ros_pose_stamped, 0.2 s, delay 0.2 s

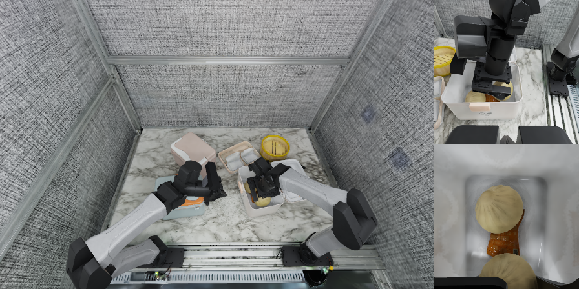R 223 -148 78, 25 4 -97, 23 -97 2, 70. L 180 37 219, 15 -89 -43, -98 -17 2, 0. Camera -121 66 900, 63 -1 -77, -1 -100 0
right_pose: {position: {x: 0.2235, y: -0.1477, z: 0.0775}, orientation: {x: -0.985, y: -0.117, z: -0.125, w: 0.007}}
right_gripper: {position: 0.0695}
left_pose: {position: {x: 0.1799, y: 0.0368, z: 0.2185}, orientation: {x: 0.651, y: -0.540, z: 0.404, w: 0.348}}
left_gripper: {position: 0.0000}

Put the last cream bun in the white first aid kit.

right_pose: {position: {x: 0.2255, y: -0.1439, z: 0.0605}, orientation: {x: -0.987, y: -0.108, z: -0.123, w: 0.012}}
right_gripper: {position: 0.0642}
left_pose: {position: {x: 0.1798, y: 0.0367, z: 0.2185}, orientation: {x: 0.651, y: -0.540, z: 0.405, w: 0.347}}
